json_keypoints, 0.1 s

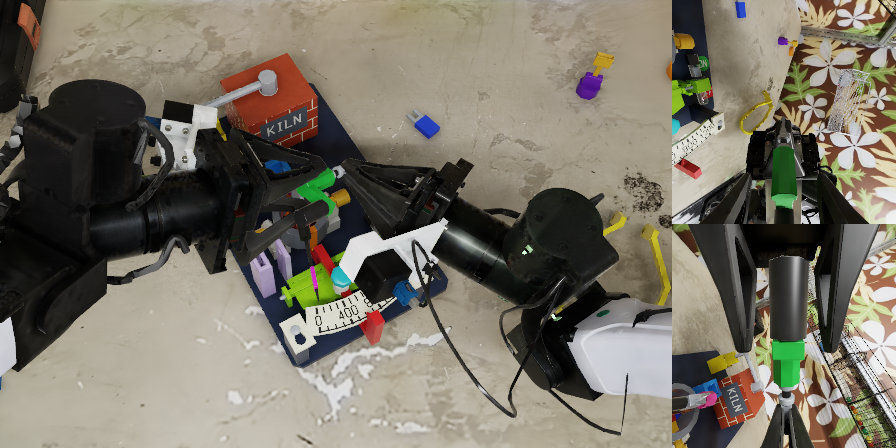R 326 -19 200, 56 83 6, 31 -28 91, 6. L 297 28 224, 38 -85 -37, 30 -27 91, 47. Camera 11 17 709, 46 -3 -89, -3 -100 2
{"right": {"points": [259.0, -118.2, 192.1, 321.4, -15.0, 187.6, 329.7, -22.3, 211.4]}, "left": {"points": [251.6, 129.6, 268.4, 307.3, 19.1, 254.3, 287.0, 36.8, 193.2]}}

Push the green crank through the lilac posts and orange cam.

{"right": {"points": [259.0, -118.3, 192.0, 322.4, -15.9, 190.3, 328.7, -21.4, 208.5]}, "left": {"points": [255.1, 128.1, 266.8, 310.8, 17.6, 251.4, 289.7, 36.1, 190.1]}}
